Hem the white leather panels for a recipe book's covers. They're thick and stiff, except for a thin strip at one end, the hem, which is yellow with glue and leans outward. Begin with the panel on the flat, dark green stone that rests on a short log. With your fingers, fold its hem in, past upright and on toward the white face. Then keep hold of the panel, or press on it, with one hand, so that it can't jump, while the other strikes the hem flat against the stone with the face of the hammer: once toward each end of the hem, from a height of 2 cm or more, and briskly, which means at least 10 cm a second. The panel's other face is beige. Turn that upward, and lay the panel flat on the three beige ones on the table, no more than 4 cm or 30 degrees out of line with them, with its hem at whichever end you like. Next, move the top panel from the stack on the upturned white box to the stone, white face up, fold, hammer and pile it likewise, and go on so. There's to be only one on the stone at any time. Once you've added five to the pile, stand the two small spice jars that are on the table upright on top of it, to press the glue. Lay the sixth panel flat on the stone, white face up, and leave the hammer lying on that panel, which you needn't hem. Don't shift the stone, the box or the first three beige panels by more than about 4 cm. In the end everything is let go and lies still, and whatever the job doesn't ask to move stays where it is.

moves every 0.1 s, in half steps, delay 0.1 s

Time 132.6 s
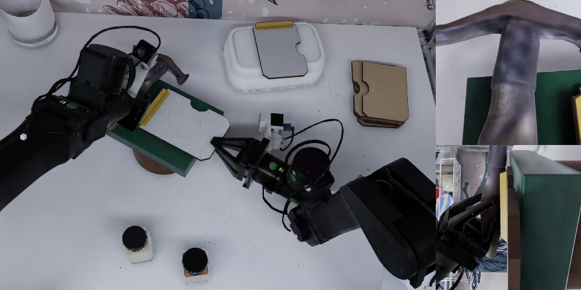C563 R504678342414502551502600500005 L467675368520570568585523452031

R498510499
R498508499
R498508499
R500508500
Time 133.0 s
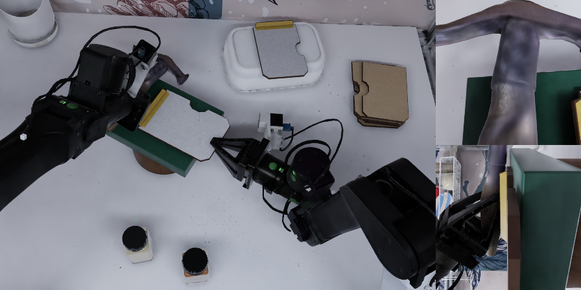C563 R504678342414502550502600500005 L467675368520570568585523452031

R498508499
R500508500
R500508500
R500508500
R500508500
R500506500
R500504500
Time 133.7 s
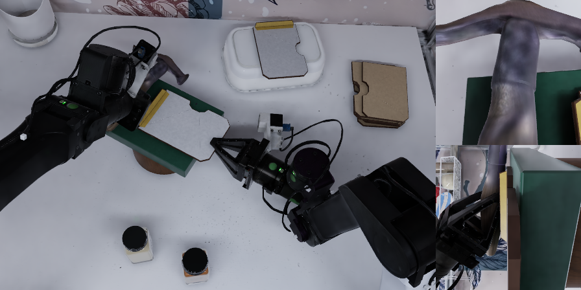C563 R504678342413501550502600500005 L467675368520570568585523452031

hold
R500504500
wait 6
L518498493500504500490
L533500487500508500490
L543500483500512500490
L545498481500512500490
L543500480498512499490
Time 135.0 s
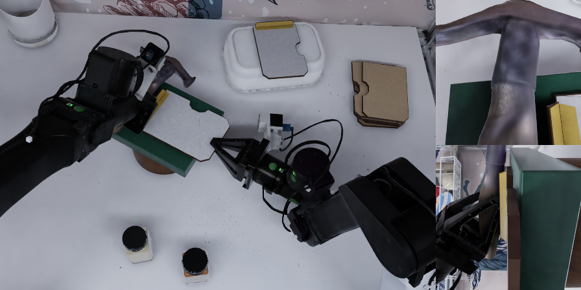C563 R504678342413502550502600500005 L470675367521570568583524450031

L551502474497516498490
L557506468495518496490
L552506469495516496490
L533488477494512498490
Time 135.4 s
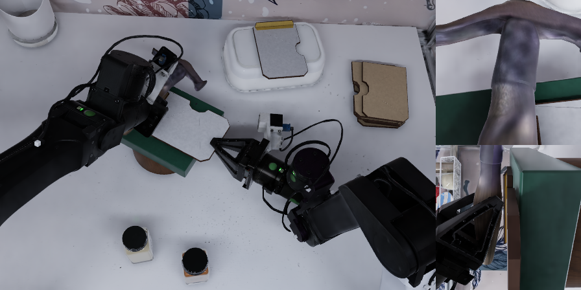C563 R504678342413502550502600500005 L477674365524569568580525446031

L515470487494506498490
L503444492
L501426496
L486442495512506504490
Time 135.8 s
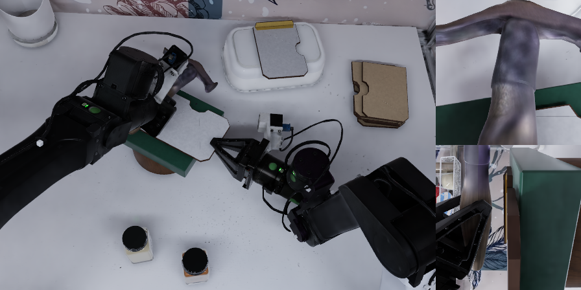C563 R504678342413502550502600500005 L481669364527570566578524443031

L472464491525512510490
L460482489536516515490
L461480495545520517490
L460466509553520516490
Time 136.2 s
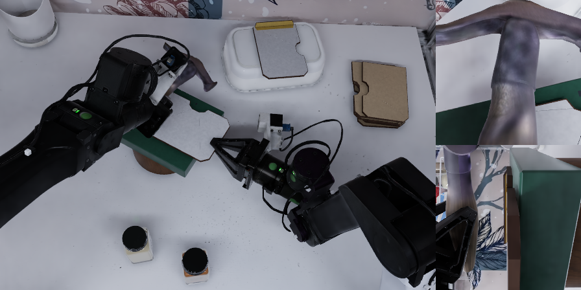C563 R504678342413502550502600500005 L480667362529566569574530440031

L461452518560520514490
L465442519564520512490
L469438517567522511490
L473436515567524511490
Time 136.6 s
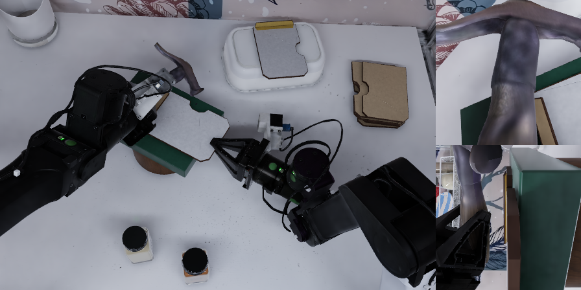C563 R504678342413502550502600500005 L472668363530552580564552443031

L474436510567526511490
L477432507567526511490
L479428504567526511490
L482428501567528511490
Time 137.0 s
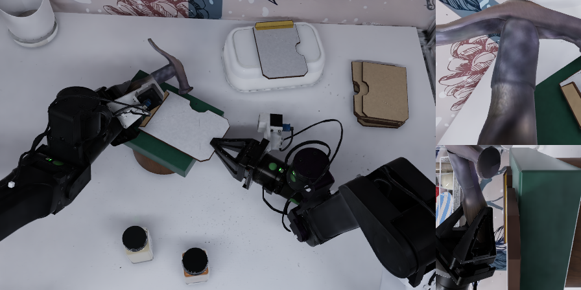C563 R504678342413502550502600500005 L467667364534535587553569451031

L483430499569528513490
L482442497566528513490
L482454494562528515490
L491464488547522511490
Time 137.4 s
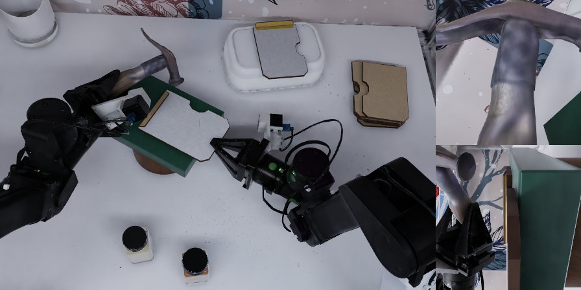C563 R504678342413502550502600500005 L463661366541514590545583466031

L494462485544522511490
L495464484543522510490
L489472484540520511490
L485482483537518511490
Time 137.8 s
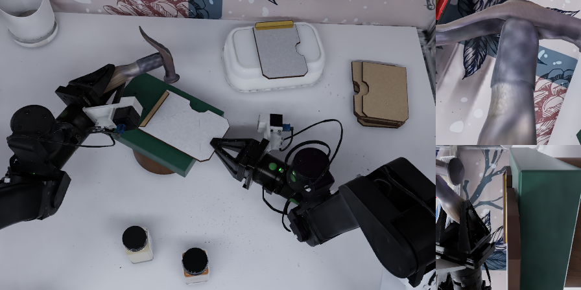C563 R504678342413502550502600500005 L461657366550497587537591482031

L487484480535518510490
L487482480535518510490
L492486481528514509490
L496488482519510505490
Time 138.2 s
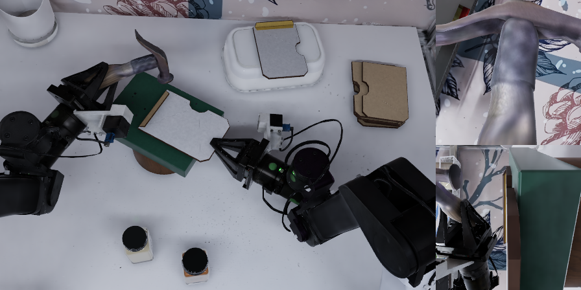C563 R504678342413502550502600500005 L459655366556486581531595494031

L499490484510506503490
L497498488
L495504491
L493508492
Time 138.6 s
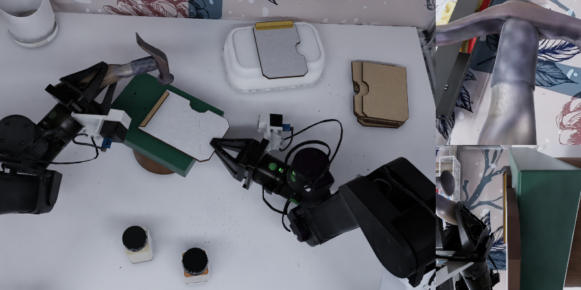C563 R504678342413502550502600500005 L459653365560481578530596500031

L494508495
L495508496
L497504498
hold
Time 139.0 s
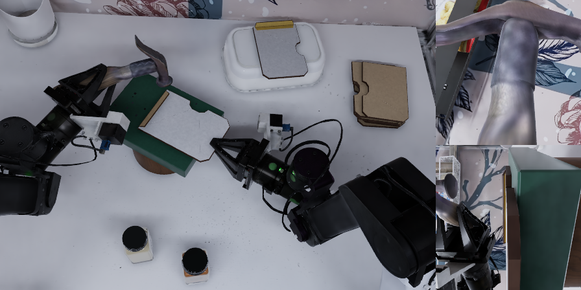C563 R504678342413502550502600499005 L459654364560482578529596500031

hold
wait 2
L502510501499500504490
L502522501500500510490
L506550502500500520490
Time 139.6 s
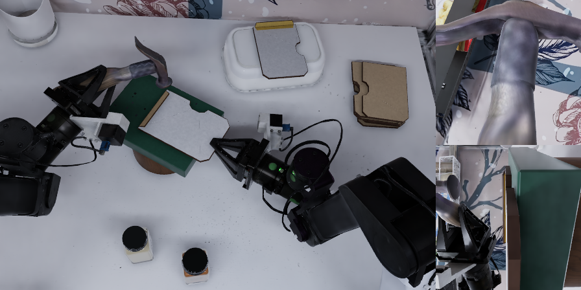C563 R504678342413502550502600499005 L459654364560482578529596500031

L510578503495500529490
L515602504493500535490
L520612503492500539490
L513554500495502519490
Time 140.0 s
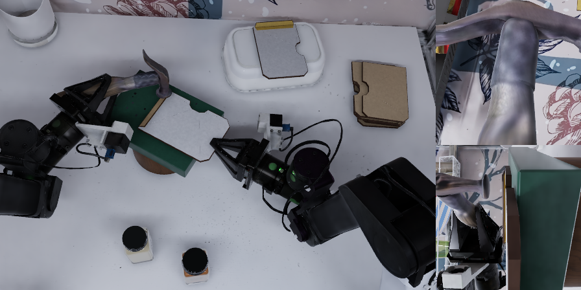C563 R504678342413502550502600499005 L459662364561490579517599500031

L501496498498502496490
L496482499493502487490
L486464479493502479490
L475444460495502474490
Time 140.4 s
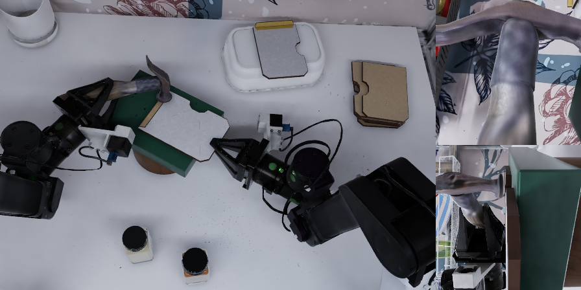C563 R504678342413502550502600499005 L459664364561490579515599501031

L466436449498502473490
L466458439501504483490
L467486432501504493490
L479504446
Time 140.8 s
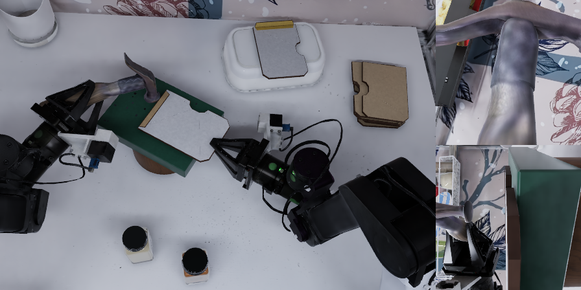C563 R504678342413502550502600499005 L453656356559485580525597500031

L498532470497506510490
L515550491500506520490
L520574497500504530490
L520598500496502538490
